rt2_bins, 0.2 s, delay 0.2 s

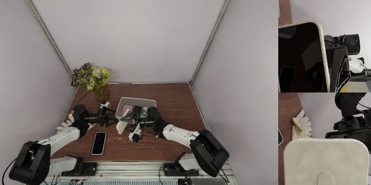R 197 28 216, 0 99 -16, 23 16 96, 76. L 229 84 244, 5 -100 -1, 0 -1 100, 93. Camera -132 -70 871, 66 1 -75, 0 -100 -2

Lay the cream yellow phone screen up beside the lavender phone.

0 129 128 128 128 129 127 95 128 128 128 128 128 128 1
